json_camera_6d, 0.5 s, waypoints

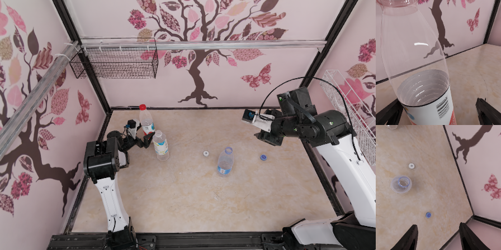R 252 10 678, -26 4 97, 35 -93 13, 55. L -211 23 999, 65 -55 53, 76 48 -44, 92. Camera 874, -1 -65 -76
{"right": {"position": [0.252, 0.010, 0.678], "rotation": [-0.900, -0.373, -0.224, 0.352, -0.927, 0.130], "gripper": 0.055}, "left": {"position": [-0.211, 0.023, 0.999], "rotation": [0.015, -0.688, -0.725, 0.764, 0.476, -0.436], "gripper": 0.092}}

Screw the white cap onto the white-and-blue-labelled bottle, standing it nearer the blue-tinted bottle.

{"right": {"position": [0.198, -0.007, 0.748], "rotation": [-0.962, -0.139, -0.237, 0.103, -0.982, 0.159], "gripper": 0.056}, "left": {"position": [-0.227, 0.033, 0.978], "rotation": [0.015, -0.662, -0.750, 0.758, 0.496, -0.423], "gripper": 0.093}}
